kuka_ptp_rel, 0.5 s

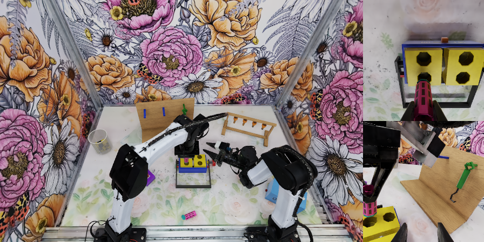R joints 20 110 27 82 -39 -14, 339 -60 136, 49 87 -1, 84 -48 26, 33. L joints -43 114 102 -73 -3 -42, 298 37 129, 10 -1 -100, -1 -100 0, 19. Camera -134 67 880, 65 -1 -76, -1 -100 0

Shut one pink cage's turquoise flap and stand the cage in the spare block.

R: GRIP(33.7)
L: PTP_REL {A1 -0.32, A2 0.79, A3 -1.25, A4 1.69, A5 -0.33, A6 0.05}
L: GRIP(5.6)
